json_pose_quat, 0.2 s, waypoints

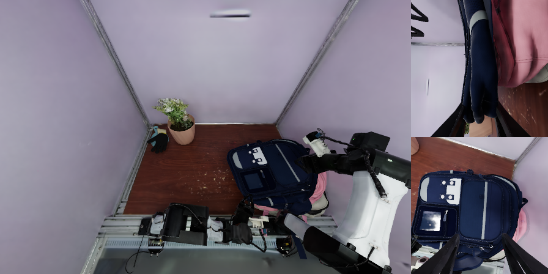R 217 -370 313, 57 8 -81, 25 -96 8, 69. L 111 -150 122, 85 -52 -7, -6 4 -100, 36. Camera -51 61 790, 64 1 -77, 0 -100 -1
{"right": {"position": [0.217, -0.370, 0.313], "rotation": [0.001, -0.943, -0.133, -0.305], "gripper": 0.069}, "left": {"position": [0.111, -0.150, 0.122], "rotation": [0.334, -0.357, 0.638, -0.595], "gripper": 0.036}}

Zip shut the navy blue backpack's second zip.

{"right": {"position": [0.205, -0.369, 0.298], "rotation": [0.028, -0.959, -0.075, -0.270]}, "left": {"position": [0.114, -0.151, 0.117], "rotation": [0.342, -0.351, 0.650, -0.581], "gripper": 0.000}}
